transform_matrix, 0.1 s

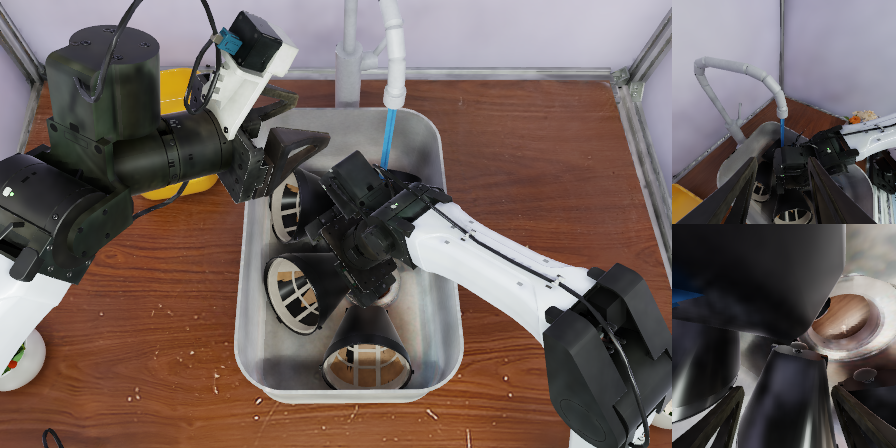R 325 2 86, 13 34 -93, -74 -59 -32, 90. L 333 40 420, 50 -79 -36, -84 -54 2, 54. Camera 5 9 853, 45 -1 -89, 0 -100 1
right matrix: 0.656 -0.744 0.129 0.325 -0.734 -0.588 0.339 0.002 -0.176 -0.317 -0.932 0.086; gripper: 0.090
left matrix: 0.207 -0.842 0.498 0.333 -0.296 -0.539 -0.788 0.040 0.933 0.015 -0.361 0.420; gripper: 0.054

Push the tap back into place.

right matrix: 0.830 -0.526 0.185 0.303 -0.556 -0.757 0.343 -0.014 -0.041 -0.388 -0.921 0.151
left matrix: 0.206 -0.842 0.498 0.333 -0.296 -0.539 -0.789 0.040 0.933 0.015 -0.360 0.420; gripper: 0.055
